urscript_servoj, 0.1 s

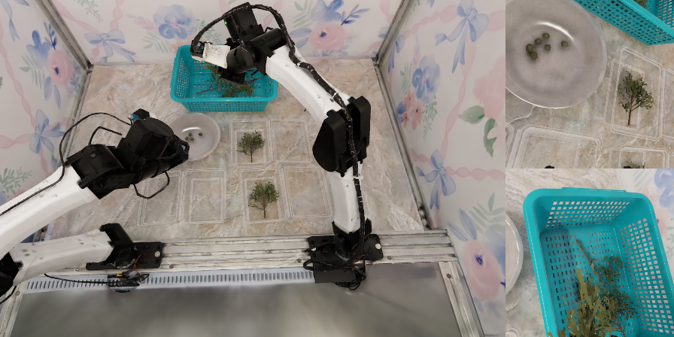R joints 34 119 122 -47 -7 -49, 458 24 248, 51 49 -70, 85 -21 48, 18. L joints -49 55 51 -44 -19 -63, 221 134 204, 65 -27 -71, 18 -85 49, 41. Camera -169 -39 838, 46 -2 -89, -4 -100 0
servoj([0.5896, 2.0806, 2.1253, -0.8205, -0.1191, -0.8594]) # right
rq_move(205) # right
servoj([-0.8528, 0.9605, 0.8942, -0.7684, -0.3385, -1.1031]) # left
rq_move(142) # left

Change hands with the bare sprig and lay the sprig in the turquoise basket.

servoj([0.5398, 2.1634, 2.1189, -0.6704, -0.0257, -0.9693]) # right
rq_move(255) # right
servoj([-0.7900, 1.0134, 1.0020, -0.8764, -0.2405, -1.0559]) # left
rq_move(157) # left
